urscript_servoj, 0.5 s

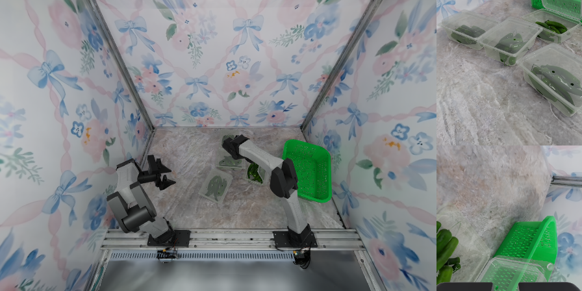R joints 39 128 116 -84 56 5, 376 -174 151, 48 -67 -56, 36 -44 82, 0. L joints 34 88 60 -74 65 104, 262 316 125, 42 -81 -41, -88 -47 0, 73. Camera -126 59 886, 62 1 -78, 1 -100 -1
servoj([0.6876, 2.2409, 2.0328, -1.4698, 0.9695, 0.0891]) # right
rq_move(255) # right
servoj([0.5882, 1.5334, 1.0402, -1.2940, 1.1347, 1.8071]) # left
rq_move(3) # left

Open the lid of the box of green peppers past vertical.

servoj([0.6809, 2.2203, 2.0234, -1.4623, 0.9710, 0.0805]) # right
